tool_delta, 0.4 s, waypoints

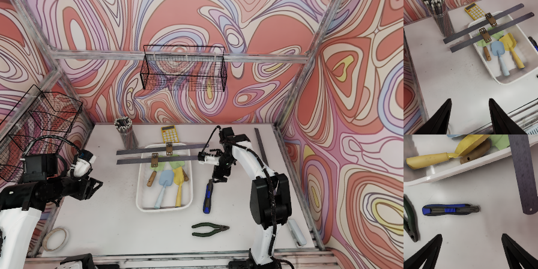R 89 793 446, -30 95 2, 19 4 98, 92. L -370 654 325, 22 79 56, 93 -1 -36, 59. Camera 910, 2 76 64, 100 -3 0

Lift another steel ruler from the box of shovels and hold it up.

R546469547505504469501 L500500500500500500501
